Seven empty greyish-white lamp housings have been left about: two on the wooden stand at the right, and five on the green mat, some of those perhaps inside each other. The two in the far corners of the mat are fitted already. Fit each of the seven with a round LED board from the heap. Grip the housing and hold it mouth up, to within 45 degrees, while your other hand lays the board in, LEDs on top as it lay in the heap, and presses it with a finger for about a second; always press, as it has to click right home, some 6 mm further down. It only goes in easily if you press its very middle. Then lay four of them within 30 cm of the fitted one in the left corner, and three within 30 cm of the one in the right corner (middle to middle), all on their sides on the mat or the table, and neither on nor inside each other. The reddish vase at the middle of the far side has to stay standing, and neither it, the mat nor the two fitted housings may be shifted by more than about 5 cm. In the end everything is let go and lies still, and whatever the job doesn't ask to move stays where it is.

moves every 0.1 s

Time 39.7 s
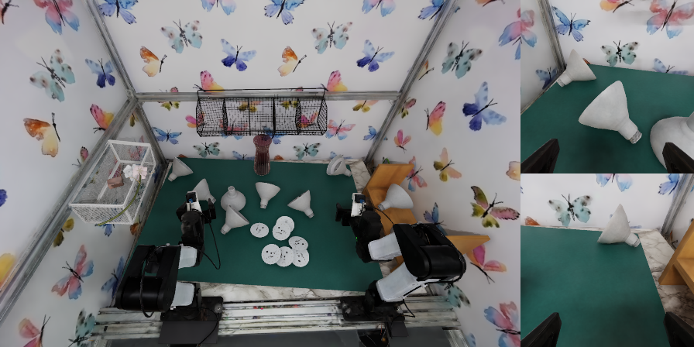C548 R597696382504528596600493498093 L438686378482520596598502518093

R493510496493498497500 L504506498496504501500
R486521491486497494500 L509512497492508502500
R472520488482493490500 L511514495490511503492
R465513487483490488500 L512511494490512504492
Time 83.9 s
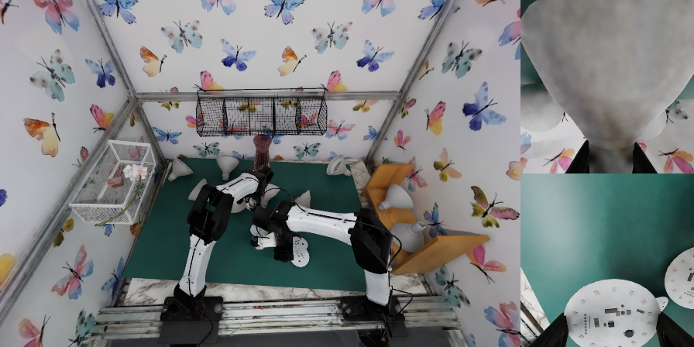C548 R525703334512599500504500600077 L469695398441567545443505418033

R518477498499502503500 L518463486499502469490
R520479497499502503490 L520467484498502469490
R521480497499502503504 L522472483498502469490
R522479497499502503500 L522476480497502469490
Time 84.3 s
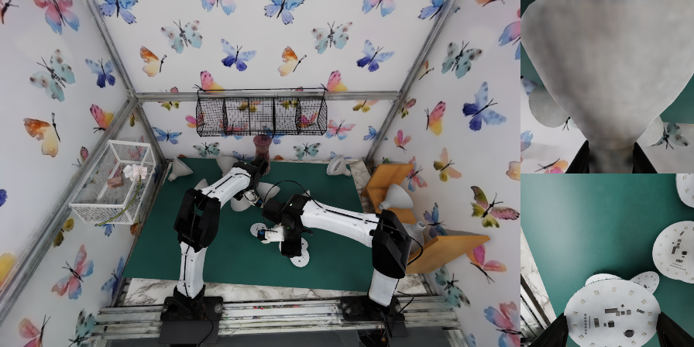C548 R530695334505600501507499600077 L473688394461581543445518418033

R521479498499502504500 L524479479497501468490
R522480498499502504500 L526479480497501468490
R523481498499502504490 L530478481497501467490
R523482498500501504490 L532478482498501467490
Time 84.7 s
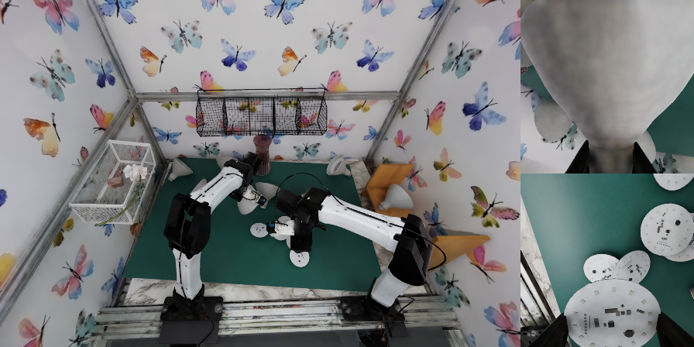C548 R536687336498600503511497599077 L478686389483591538451526417033

R522483498500501504504 L534478483498501467490
R522483498499501504500 L537478485499501466490
R521483499499502504500 L541477488499500465490
R522484500499502505500 L543476490500500464490
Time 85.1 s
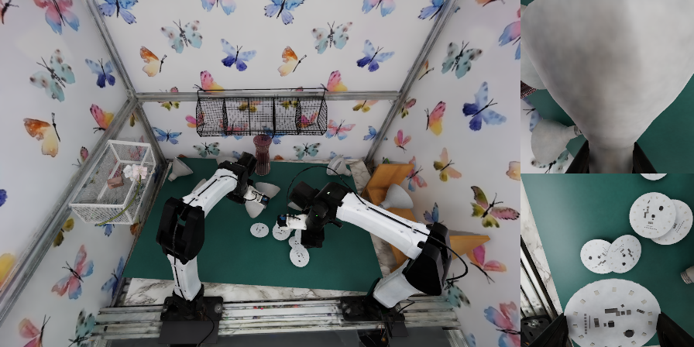C548 R543679337492600505514496599077 L485687383507594532460532414033

R521484500499502505500 L546475492500501464490
R521484500499502505500 L548474492500501464490
R519485501499502505500 L550473494500501463490
R518484503500502505500 L552472494500502463490
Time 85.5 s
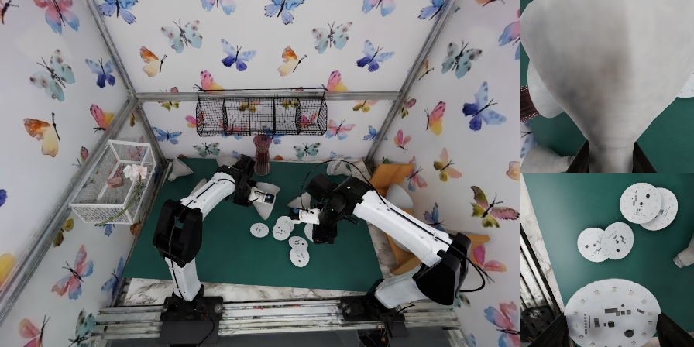C548 R550673338487599506519496598077 L495688380531591527470536412033

R517483505500502506500 L554470494500502463490
R516481507501502507500 L556468494500503462490
R515480509501503508500 L558466494501503462490
R513480509502503508500 L560463493501504462490
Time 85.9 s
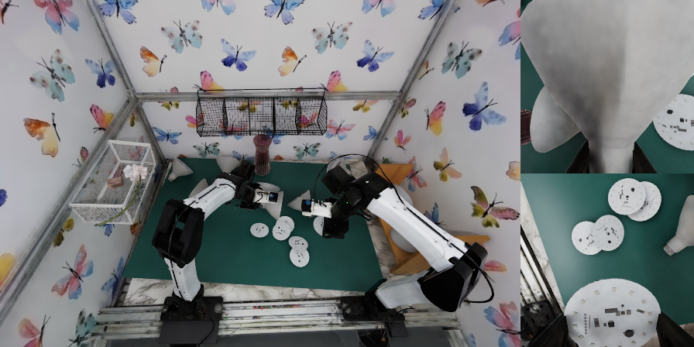C548 R557668341481598508525497597077 L506690378553582523482537409033

R512480510502503508500 L563461493501506462490
R512480510502503508500 L564459493500506461490
R512481512502503508500 L563460493499507461490
R512481512502503508500 L562464492498508462490
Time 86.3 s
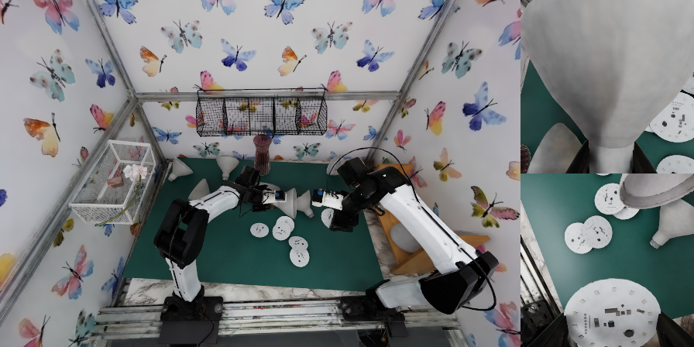C548 R563663345475596512532496595077 L520687376575564519492537407033

R511482513502503508500 L562468491496509463490
R510483513502503509490 L560471490496509464490
R509485514502503509490 L558469489495510465490
R508487515501503509504 L556465488496510465490
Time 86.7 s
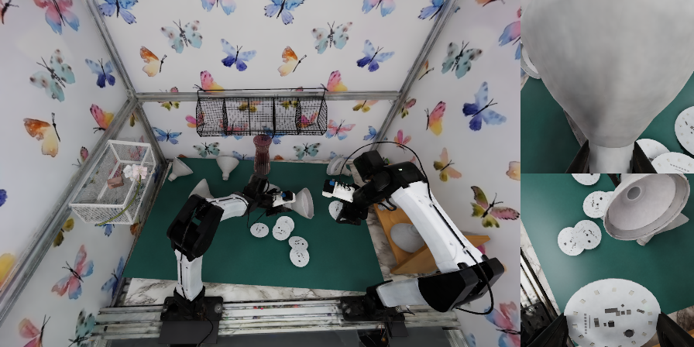C548 R569657349469594517538496592077 L535689374589544512499529404033

R507489516501503509500 L555462487496511465490
R505491518501503509500 L552460484497511466490
R504496519500503509500 L549460482497512467490
R502498519500503509500 L546458481497512467490
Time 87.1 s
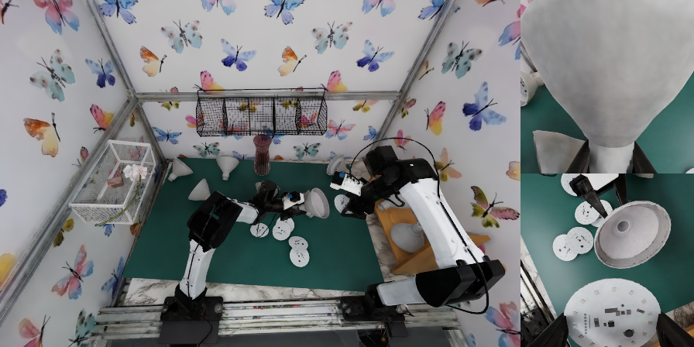C548 R573655353464591520544498590077 L550690371598521504500519402033

R501500519500502509500 L542459481498512468490
R499501519501502508500 L538457483500511470490
R497501518501501507500 L530455484502509474490
R496502517501501506500 L523457485503508478490
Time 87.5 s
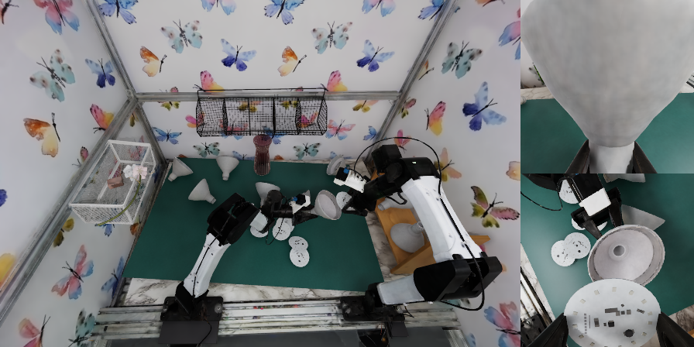C548 R574655356459589521547501588077 L560690367600503498497510401033

R496504516501501505500 L518462487504507481490
R496505515501501504500 L516468489505506484490
R497506513500501504500 L513475490504506487490
R497507511499501503500 L511476490505505489490
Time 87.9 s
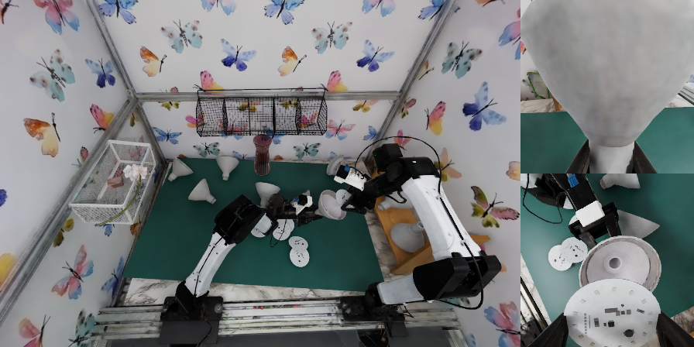C548 R574654358458588523548500588077 L564689366600494494495508400033

R496511509498500503500 L508474492506504490490
R494514507497500503500 L506474493506503491490
R493516506497500502500 L505474493506503492490
R493514506497500502500 L505476493506503492490
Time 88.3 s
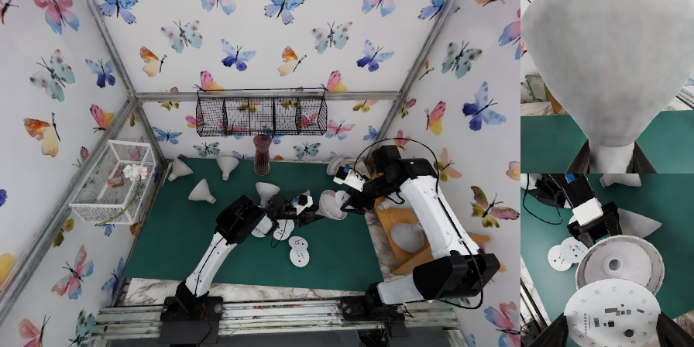C548 R574657358457588522548502588077 L564688365599492494494508400033

R494510507 L505477493506503493490
R495507507 L505477493507503493490
R495506506 L505480494506503494490
R495506506 L503486496504502496490
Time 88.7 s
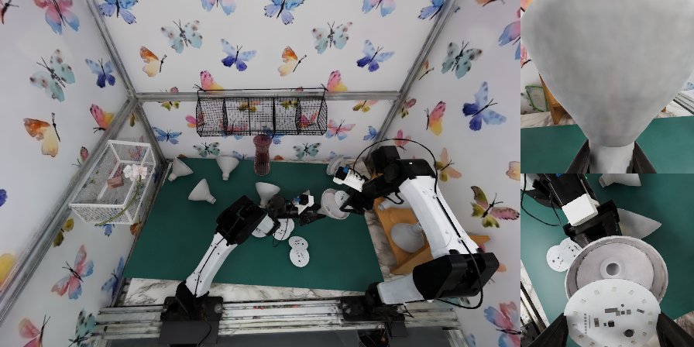C548 R574658359457588522548501588077 L566684364599487491493512401033

R495506505 L501492498502501498490
R496504503 L499497499
R497502501
hold
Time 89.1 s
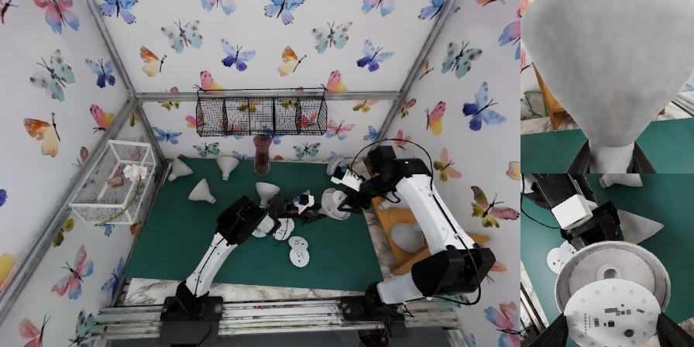C548 R573659360456587521549504587077 L566683364599486490492514401033

hold
hold
R501500499500500500490
R498505501501500499504
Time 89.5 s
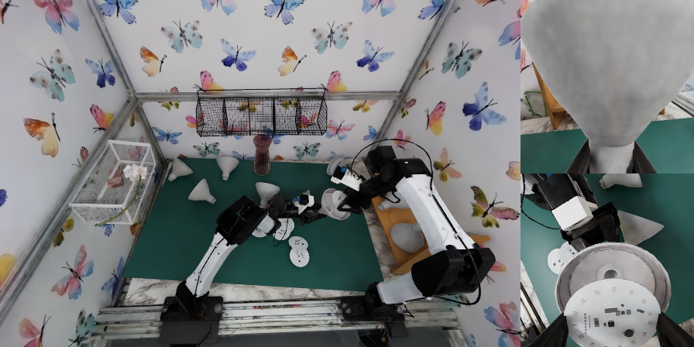C548 R573659360456587521549504587077 L566683364599486490492514401033

R496510503501501497500
R493515505502501496500
R494516508503502495500
R498514509504503496500
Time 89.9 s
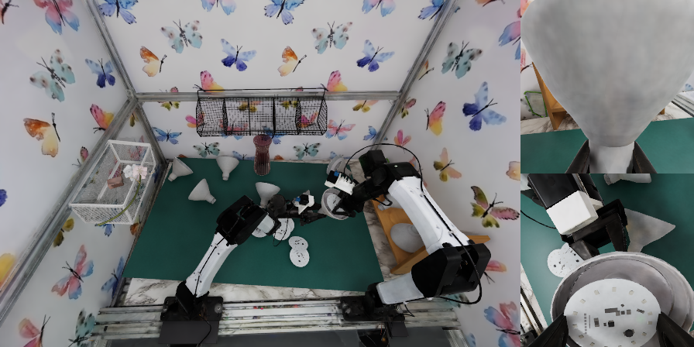C548 R569665360457588518548505588077 L566683364599486490492514401033

R501510509504503496500
R502505508504503497500
R502502507504502497500
R503500505504501497500 L500498500
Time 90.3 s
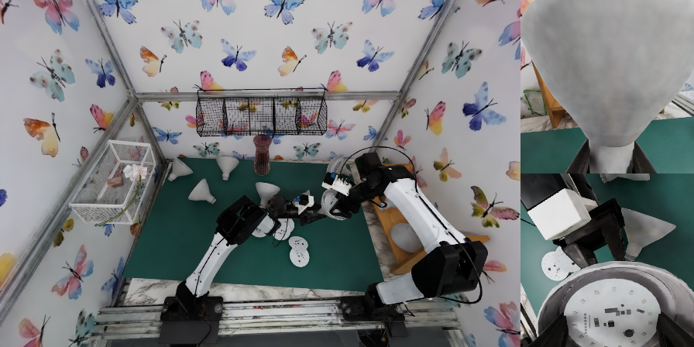C548 R568668361458588520549504587077 L566684363599487490492513401033

R504499504503501497500 L500497500
R505498503503501497490 L500497500
R505498502503501497504 L500497500
R505498501503501497514 L500497500
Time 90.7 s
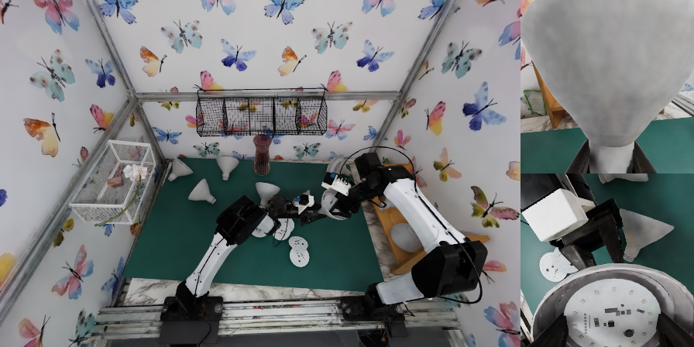C548 R568668362458588520549503587079 L566683363599487490492513401033

R505498501502501498509
R504497501502501498505
R502497499 L501498501
R502497499 L501498501
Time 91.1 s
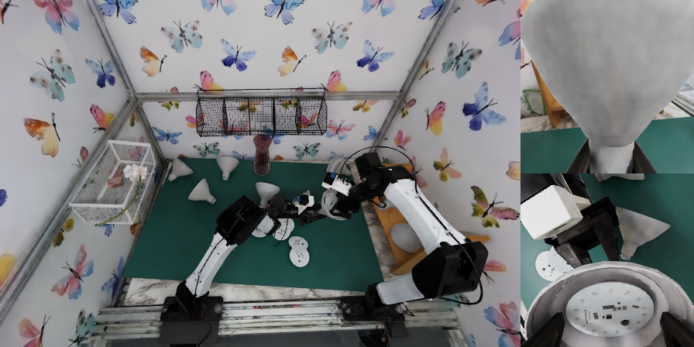C548 R569668362460589522550501587086 L566683363599487490492513401033

R501498499 L500498501
L500498501
R502496499 L500498501
R503493498 L500498501
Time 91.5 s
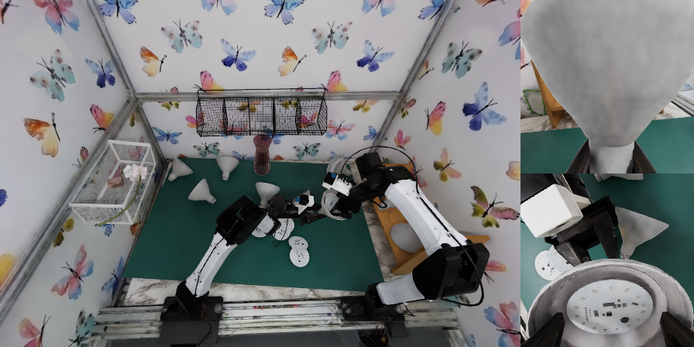C548 R569668362460589522550501587086 L566683363599487490492513401033

R504488498497500497500 L500498501
R505484498495499494500
R504487500495499495460
R503499498494499496460
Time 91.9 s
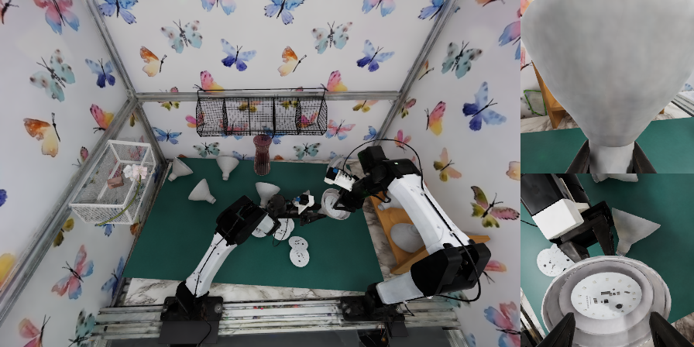C548 R570662362463590522550499586057 L566683363599487490492513401033

R502507496494498498460
R501506498496498498460
R500504500498498499462
R499504502498498499483
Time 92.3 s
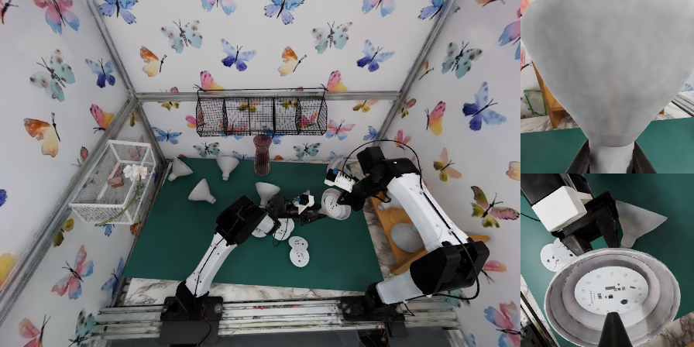C548 R571663361464592519550502586000 L566683363599487491492513401033

R499503502
R499501502
hold
R498501501
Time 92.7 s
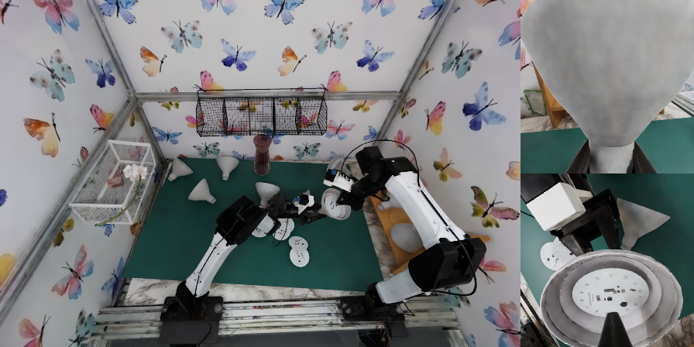C548 R571664361465592517549503587000 L566683363599487491492513401033

R497505502
R497507502
R497510503
R497513502
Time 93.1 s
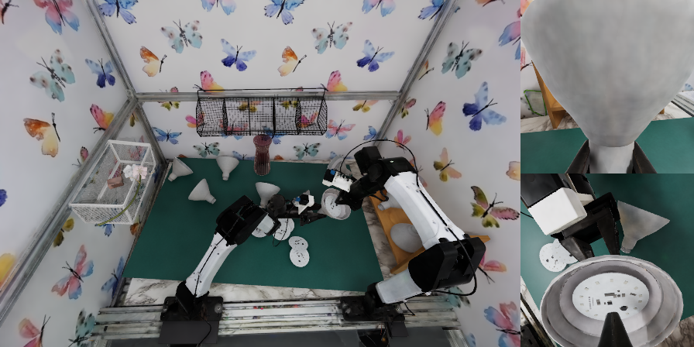C548 R570665361464592518548502588000 L566683363599487491492513401033

R497515502
R498512502
R499508502
R500506502
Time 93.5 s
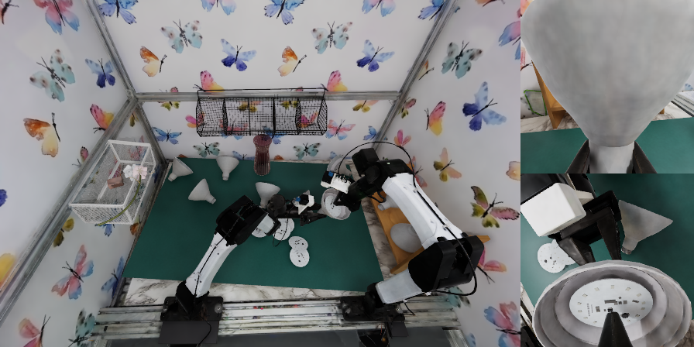C548 R569666362464592518547502588000 L566683363599487491492513401033

R500506501
R500506500
R500506500
R500505499
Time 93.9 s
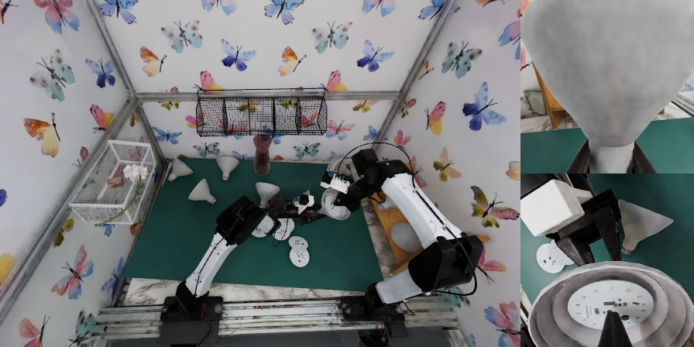C548 R569668362465592517548502588000 L566683363599487491492513401033

R500502500
hold
hold
hold
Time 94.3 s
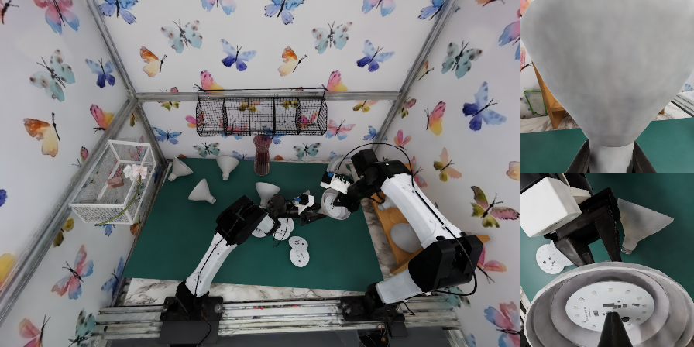C548 R569668362465592517549502587000 L566683363599487490492513401033

hold
R499501500 L501500500
R498502500
R497504500
R498504500
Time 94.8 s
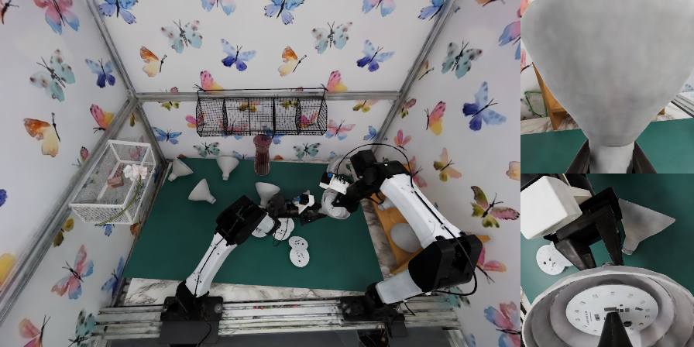C548 R569669362465592517549503587000 L566682364599486490492514401033

R498504501
R499504501
R499505500 L500498500501500499490
R499506500 L501494499502501498490
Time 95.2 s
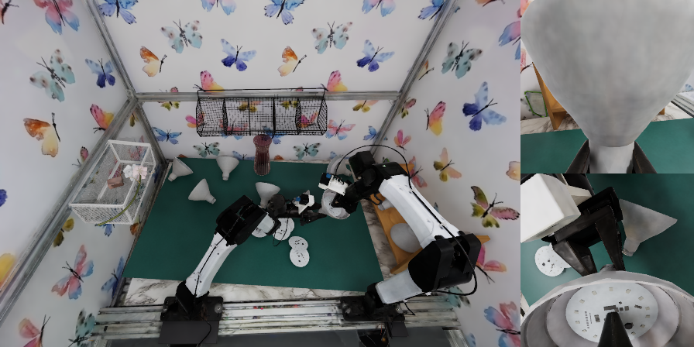C548 R568670362464592517549502587000 L566683364599486490492514401033

R500506498499500500500 L501486498504501496490
R499507497498500499500 L501478497506501494490
R499506497 L501477496507501493490
R499508496497500499500 L501472495508501492490
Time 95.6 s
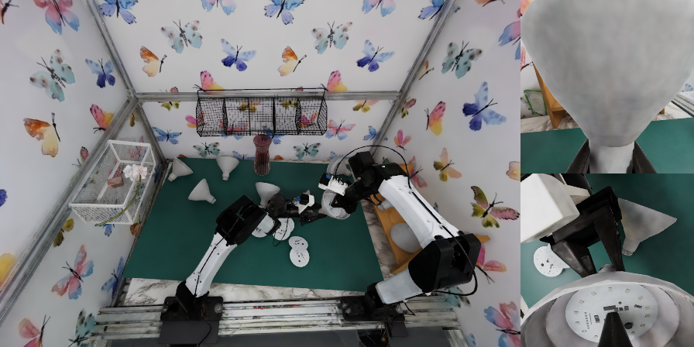C548 R568671362465592518549502587000 L566683364599487491492513401033

R499509496496499499500 L501467495509501491490
R499510496496499499500 L501463494510501490490
R499511495496499499500 L502460493511501489490
R499511495495499499500 L502459493511501489490
R499512495495499499500 L501456493512501488490
R499513494495499499500 L501453492513501487490
R499514494494499499500 L502450491513501486490
R499514494494499499500 L502449491514501486490
R499514494494499499500 L501449491514501486490
R499514494494499499500 L501449491514501486490
R499514494494499499500 L501449491514501486490
R499514494494499499500 L501449491514501486490
R499514494494499499500 L501449491514501486490
R499514494494499499500 L501450491513501486490
R499514494494499499500 L501450491513501486490
R498515494494499499500 L501452491513501487490
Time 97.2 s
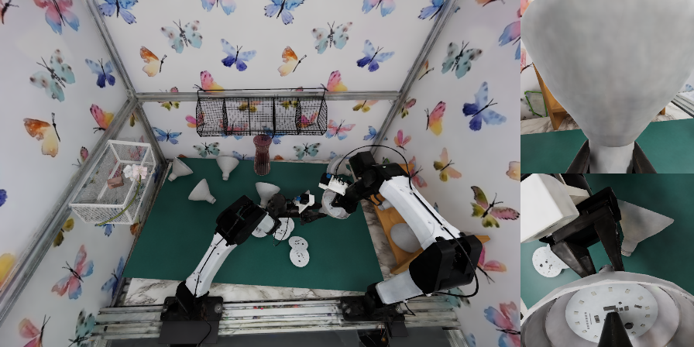C548 R568670363465592519550501587000 L566682364599486490492514401033

R498516494493499499500 L500454491512501487490
R498519493491499499500 L500458491512501487490
R498522494491498499500 L500460491511501488490
R498523493490498499500 L499461490511502488490
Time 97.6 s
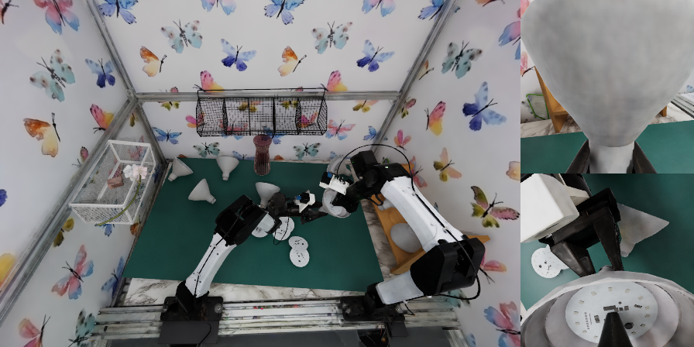C548 R568668363465591521550499587000 L566680364599486491493515401033

R498523493490498499500 L499461490511502488490
R498523493490498499500 L499461490511502488490
R498520494491498499500 L499467491510501489490
R498517495492499500500 L499471492509501490490
R498515495493499500500 L499474493508501491490
R498514496494499500500 L499477493507501492490
R498512496494499500500 L499480493506501493490
R498511497495499500500 L498484494506501494490
R498509497495499500500 L498487494505501494490
R498509498496499500500 L498489494504501495490
R498510498495499500500 L498489494504501495490
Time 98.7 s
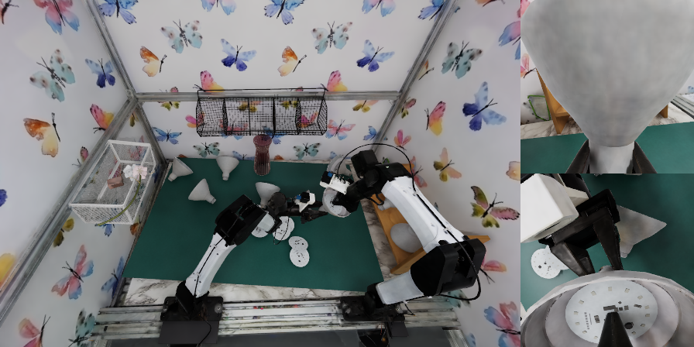C548 R568667363465591522550498587000 L566680364599485491493515401033

R498511497495499500500 L498490494504502495490
R499511497495499500500 L498491494504502495490
R499512497495499500500 L498491493504502495490
R498512497495499500500 L498491494504502496490
R498512497495499500500 L498491494504502496490
R498512497495499500500 L498492494504502496490
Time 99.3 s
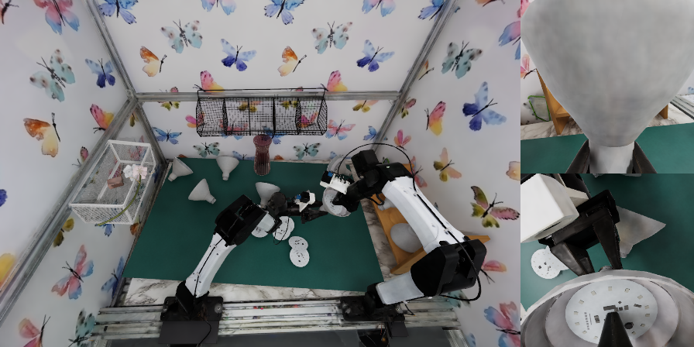C548 R568667363465591523550498587000 L566679364598485491493515401033

R498513497495499500500 L498492494504502496490
R499513497494499500500 L498505497501501499490
R498513497494499500500 L497518500498500503490
R500509493493498500500 L497518500
R503506489491498499500 L497517500
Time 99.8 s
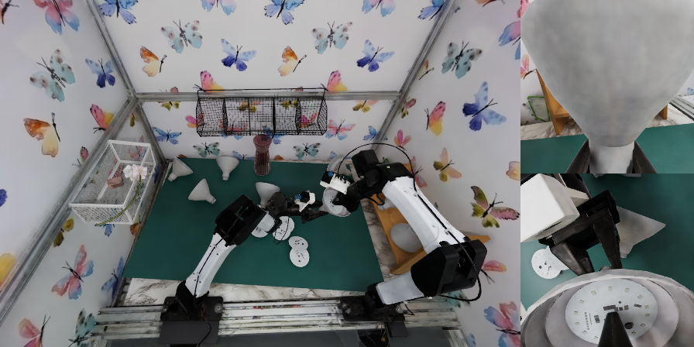C548 R568666363464591522550498587000 L566679364598484491493515401033

R506497487491498499500 L497517501
R510490487492499499500 L497519503497499503490
R512485491494501499514 L492523508496496505490
R514481495496503498506 L486529514494493507490
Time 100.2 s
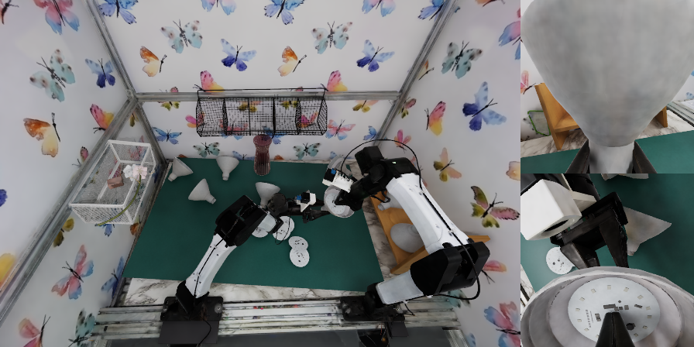C548 R568661359462591518549503587005 L567673362597479488493522403033

R514486498496505497507 L472539521490488511490
R514493499496508496500 L459550527486483514490
R513501498495507495505 L464559526485485515490
R511503499496506496500 L474564528485487516490
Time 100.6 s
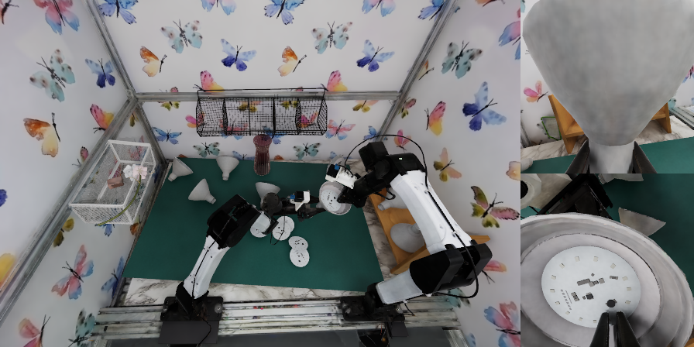C548 R569657359462591519552504585009 L561667361597476492498525403033

R510503499496504496500 L484568528484489516490
R510504499496503496500 L485569527484490516490
R510504499497503496500 L485569527483490516490
R510504499497503496500 L485569527483490516490
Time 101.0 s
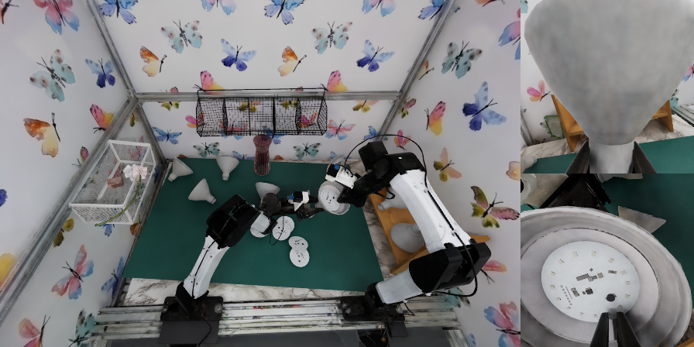C548 R570657359464591518553505584009 L559668362597477495501525403033

R509503499498502496500 L488566525483491515490
R506501499499502498500 L493560518484494514490
R503498499499503499509 L486555515483492514490
R498496499499505500509 L474550515483489514490
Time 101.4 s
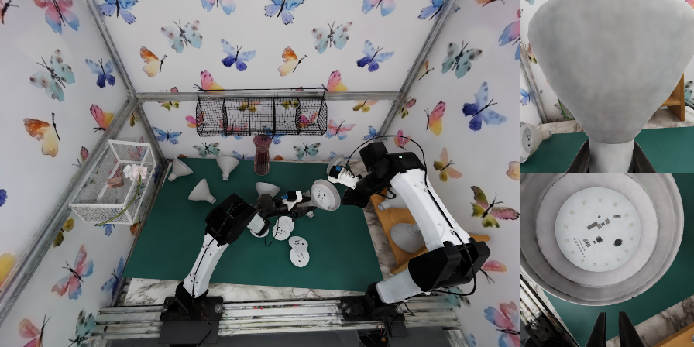C548 R574659359470594517557504582016 L553677368598481507510518402033

R494495500499505502505 L470541513484489513490
R491496501499505502511 L467524513487488511490
R488497501499505502511 L467508511490487508490
R486498501499505503506 L466502509491487507490
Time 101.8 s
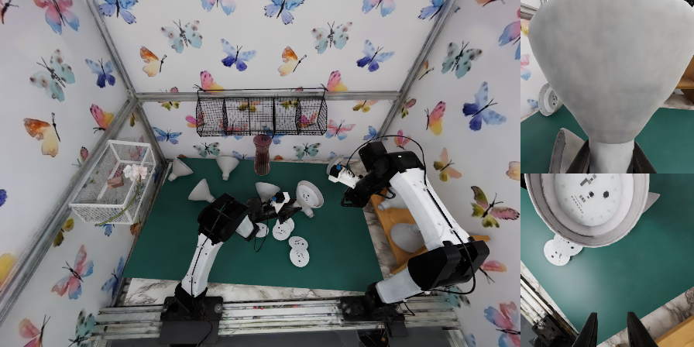C548 R574659358473595516563505577028 L540683373596489525526510404033

R485499500499505503511 L464505509490487507490
R485501501499506503511 L462511509489487508490
R485502501499505503506 L463514508488487508490
R484505501498506503512 L463513508488487508490
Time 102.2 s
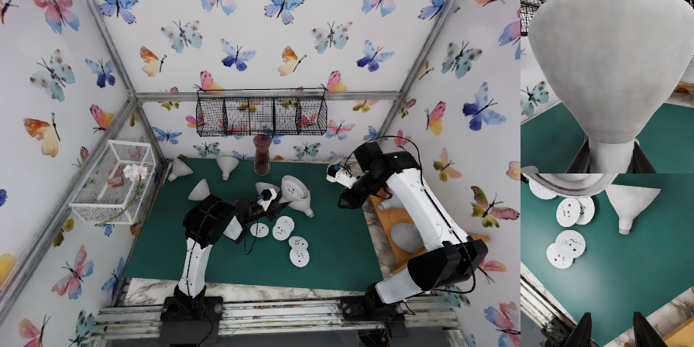C548 R572659358475596515569507572041 L526681377590493542543507410033

R484508501498506503512 L463513507487487507490
R483510501497506503506 L464513506487487507490
R482511501497506502511 L463515506487487506490
R482511502497506502511 L462516505487486506490
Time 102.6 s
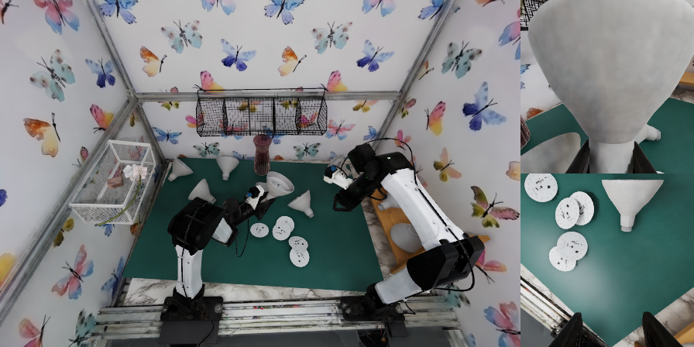C548 R570662357477596513574509567058 L513680381581496558558504419033

R482512502497505503506 L464517504487487506490
R482513502497506503511 L463517503486487505490
R482513501497506503511 L462516503486487505490
R481512501498505503506 L464517502486487505490
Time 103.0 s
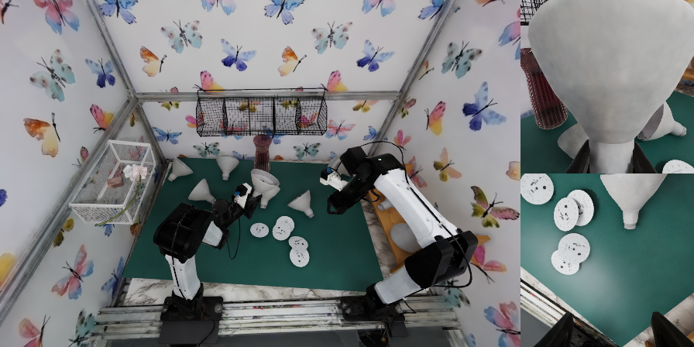C548 R567666357479597510578511561071 L498679384569500572572502431033

R481513501498505503511 L463518502486487504490
R481514501497506503511 L463520502486487504490
R481514501497506503506 L465522501485487503490
R481515501497506503511 L464522500485487503490
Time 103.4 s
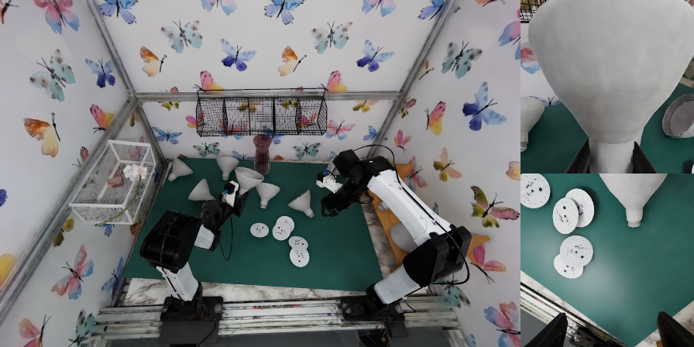C548 R565669356481598507583512555084 L484678386554503584584501446033

R480515500497506502511 L463521499485487502490
R481514500498505502506 L465521499485488502490
R480515500497506503500 L464522499485487501490
R481516499497506503500 L464523498485486500490
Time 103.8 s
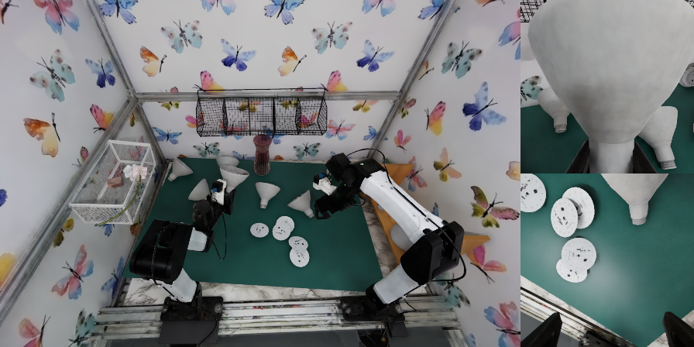C548 R562673356483598505586513549091 L471676388538506592592500462033

R481515499497506503500 L467525497485487500490
R480516499497506503500 L465525497484487500490
R480516499497506502500 L464524498484486499490
R481515499497505502500 L467523497485487499490
